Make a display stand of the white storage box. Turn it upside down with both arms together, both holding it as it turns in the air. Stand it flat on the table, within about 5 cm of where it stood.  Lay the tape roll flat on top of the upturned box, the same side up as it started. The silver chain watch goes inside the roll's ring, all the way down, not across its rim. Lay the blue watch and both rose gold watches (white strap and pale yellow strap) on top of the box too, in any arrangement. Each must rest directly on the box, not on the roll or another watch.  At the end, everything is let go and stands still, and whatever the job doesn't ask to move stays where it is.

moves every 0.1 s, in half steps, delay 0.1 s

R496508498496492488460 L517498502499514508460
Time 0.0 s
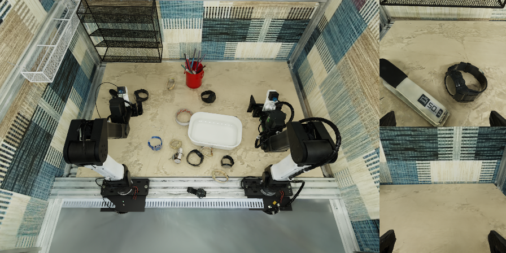C562 R581689392500508600600501500094 L423703396496543590600502503093

R492514496495486476460 L534496504501528517460
R485520494492480466460 L549492505501540524461
R483524491491476462480 L559488508504548528480
R481528489491472459489 L562486505505552529490
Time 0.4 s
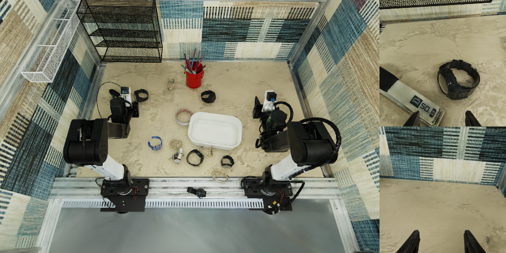C562 R580691391495511599599490507035 L428703396505544590599510490035

R480526487493470458500 L563480507508554530500
R478524484494470459500 L563476507510554530500
R475524484495468461500 L566472507515554529500
R475524481498468461500 L566468504518556529500
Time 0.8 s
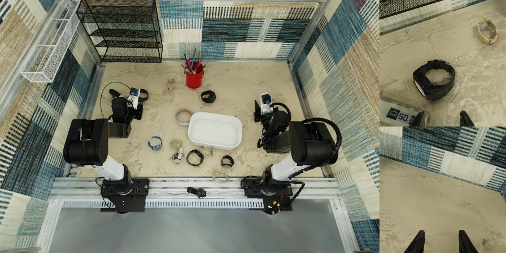C562 R578695389483517597593470521035 L437703395522545587590525464035

R477520480498468461500 L565468503519556528500
R476520478501466462500 L564468501522556529500
R475520477502466463500 L566468500524554527500
R476518475503466465500 L568470496524554527500
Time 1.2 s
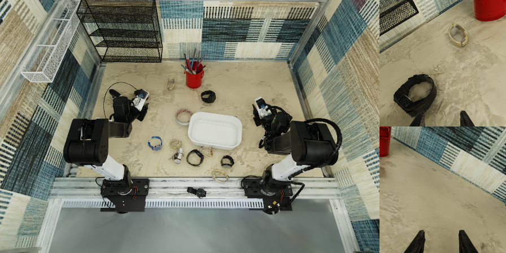C562 R576698386473521594582454534035 L446702394537543582575538446035

R475518474503466465500 L566470494525554526500
R475518474504464466500 L564472491527554525500
R475516471506464468500 L564474488528554524500
R474514469507464470500 L565476486528554524500
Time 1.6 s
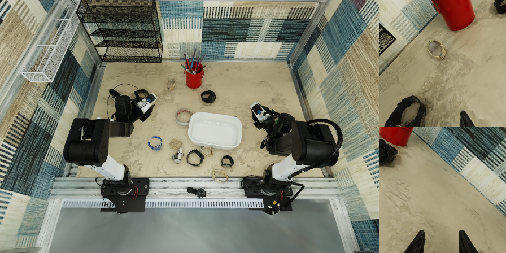C562 R575700384464523590570442543035 L453700392550541576557551435035

R473512468510464470500 L563478484530554522500
R472510466511464471500 L562480482531554521500
R473508465512464473500 L561484478531554521500
R475508464513464475500 L563482477535554519500
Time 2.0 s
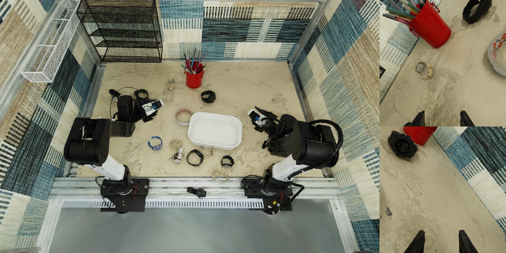C562 R572702380454525585554432549035 L462700389563539567534564431035

R476506463515464476500 L562480475536552518500
R475506461516464478500 L559480475537552515500
R474504459517464479500 L558480473540552512500
R474502459520464480500 L556480472541552511500
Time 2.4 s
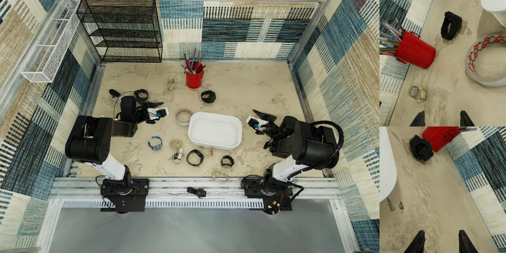C562 R571703375445525580538422550035 L469699384574537556513575435035

R473502458520464480500 L557478469543552510500
R474500457521464481500 L556478467545550509500
R476500455521464484500 L554480466546550507500
R477498454522464486500 L552484463545550506500
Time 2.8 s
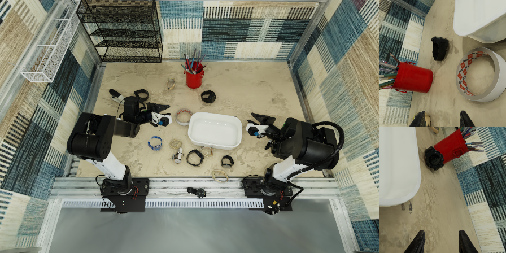C562 R569703371436523574522414546035 L477699379583533545494585448035

R476498453523466487500 L548486461544550504500
R475496451524466489500 L546486457545548503500
R475494451525466491500 L546486457546548500500
R480494465518474494500 L534486469534536499500
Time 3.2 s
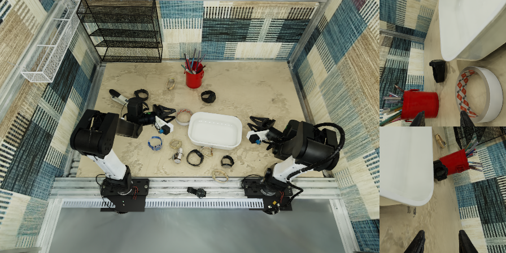C562 R567703366428519567510407536035 L483699373591528532482593468035

R483494465518476497500 L530488470533534497500
R484494467518478497500 L525488471530532497500
R486494465516480498500 L527490469530530497500
R485496471510484500500 L522492476523524497500
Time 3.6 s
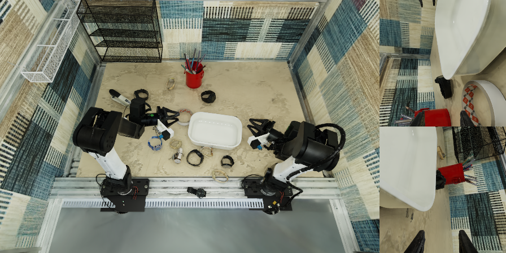C562 R566701362423515562503404527035 L486699369594525523479596483035

R488496474508486501500 L519492478520522497500
R489494476508486501500 L516494478518520497500
R492494476508488501500 L515496476515520496500
R491494475508488501500 L515496476515522496500
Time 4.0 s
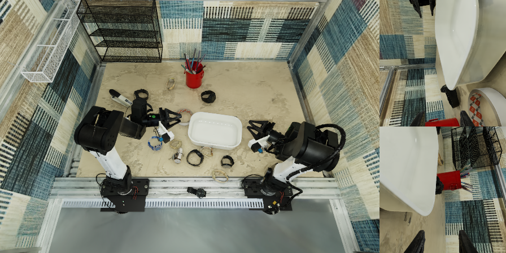C562 R565701360421513560500402521035 L488698366596523518478597494035

R491496475508486504500 L516498475515522496500
R490496477505488504500 L514498479512518496500
R493498480501490504500 L511498484509514495500
R493500485499492506500 L507496490508510497500
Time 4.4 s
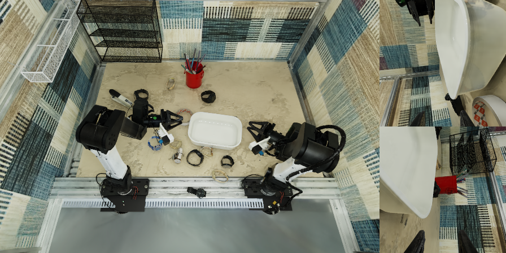C562 R565700359419511557498401516035 L490698364597521513478598501035

R496500488496494505500 L505496491503508498500
R495500491496496505500 L504498492500508497500
R497500492496496505500 L504498492500508497500
R498498494 L502498493499506498500
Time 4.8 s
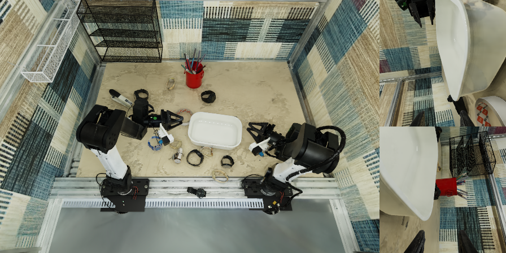C562 R564700358418510556499401516035 L490698363597520511479598503035

R498500494 L503498498
hold
hold
hold
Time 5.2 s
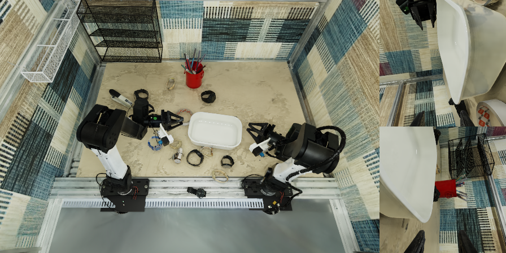C562 R564700357417509555500401516035 L490698363598520510480598504035

hold
hold
hold
hold
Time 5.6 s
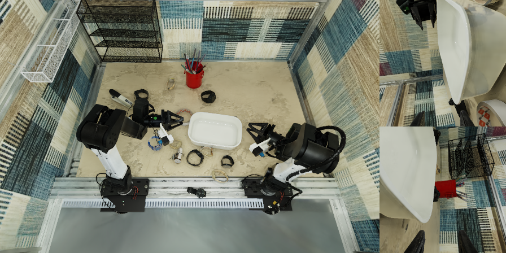C562 R564700357417509555500401517035 L490698363598520510480598503035

hold
R504516502500504500500 L505514514
R511530504500506500500 L512528529
R506540505500504497500 L515540526
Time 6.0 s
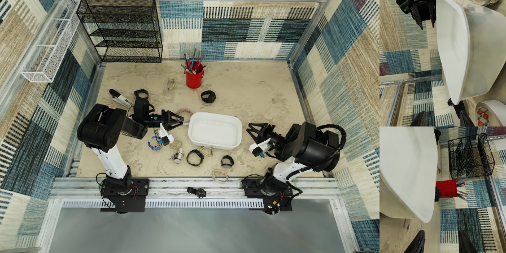C562 R565704356417510556503402521035 L491702365597521508479598501035

R500536510508500494500 L514542515
R489522511513494490500 L516524505506496498500
R480512513513492487500 L522510506509494498500
R474496515516490485500 L525498506509494498500
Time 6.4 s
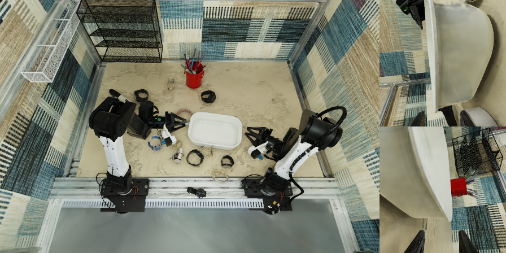C562 R562709356416510553502403522035 L495707365598520506479598502035

R478496517515492486500 L522494506506492498500
R483496518513496487500 L518496507503492500500
R486496518511498489500 L515498509502490499500
R486496518510498490500 L512498509500492500500
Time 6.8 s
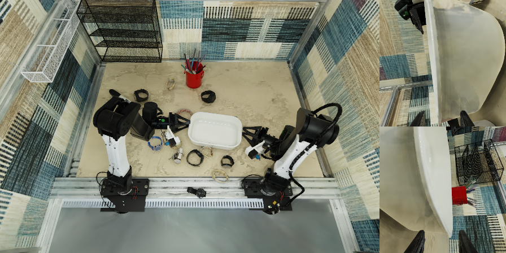C562 R559709357414511549498402519035 L498706364598520507480598504035

R489496516507500492500 L509498508502492499500
R493496513505500494500 L506496508502494499500
R496496511505500496500 L505496506
R495496509 L505496504
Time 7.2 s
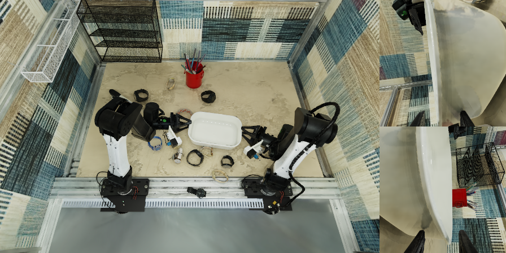C562 R558709357414512549496402518035 L499707364598520508480598503035

R496496508505500496492 L505496504502496499492
R495496506503498498492 L502496503502498499492
R494496505503498498487 L502496503502498499487
R494496505503496498491 L503494500502498499491
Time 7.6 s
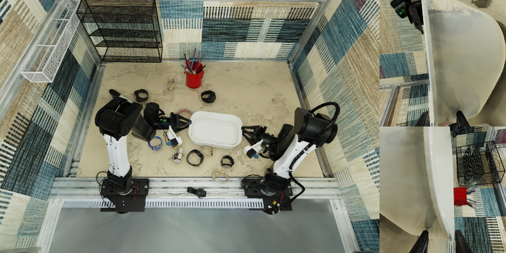C562 R559709358415513550496402518023 L499707365598520509479598503023

R494494502503496500477 L502492499502500499477
R494492495503494500481 L502490496502502499481
R491496489500494503493 L504490492502504496487
R500500500500500500504 L500500500500500500504
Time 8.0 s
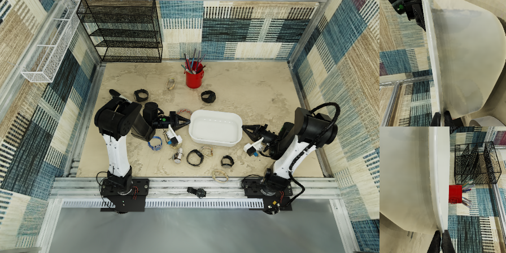C562 R560707360415512552492401511004 L498706366597520512480598504004

R500500500 L500500500500500500500
hold
hold
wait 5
R498502497500498500496 L503494498502502499496
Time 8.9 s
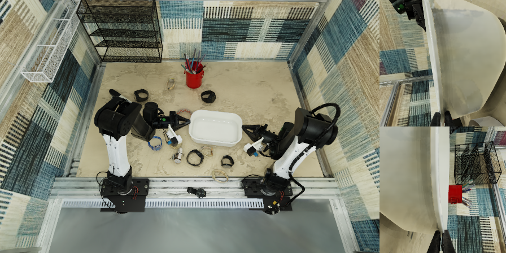C562 R560707360415512552492401511004 L498706366597520512480598503004

R495502494501496502500 L506486495503504498500
R495498494 L506484495504504499500
R495496494 L506480495504504499506
R496468498 L506452498504504499500
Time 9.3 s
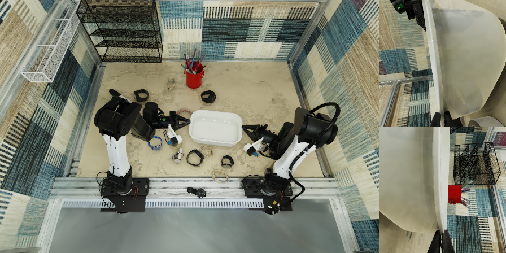C562 R560707361415512552492401510003 L498705366597520512480598503004

R496440501498496501506 L507424502506504498500
R497444502 L507430502506504498500
R494476499492496503500 L506456501
R492512493483496508500 L502490493
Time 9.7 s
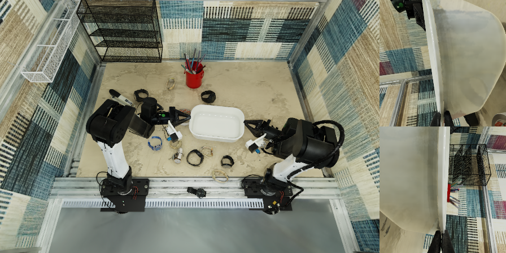C562 R560698362415511552490401504003 L499697368598519512481598505004

R494518492483496508500 L502496493
R494510492489496506500 L504490495
R495504494491496505500 L504486495506504498500
R495504494492496503500 L504486495506504498500
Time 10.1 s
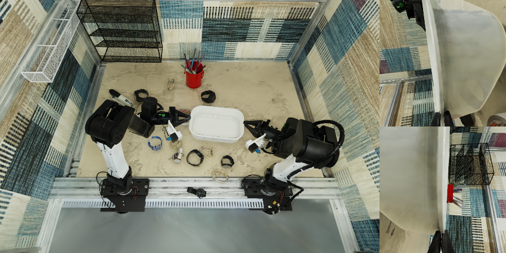C562 R560699362415511552491401507003 L499698367597520512480598502004

R495504494494496505500 L505484496506504498500
R495502494495496504500 L505484496509504498500
R495502494495496504500 L505484496509504498500
R495500494495496504500 L505482496509504498500
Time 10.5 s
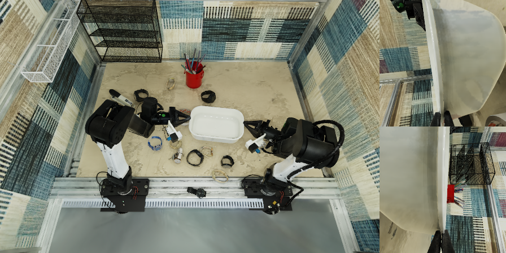C562 R560699362415512552491401508003 L499698367597520512480598501004

R495500494495496504500 L505482496509504498500
R494472492490500503500 L506456505500506497500
R494446489485502504500 L507430512491508495500
R493428488481504502500 L510412520484510495500
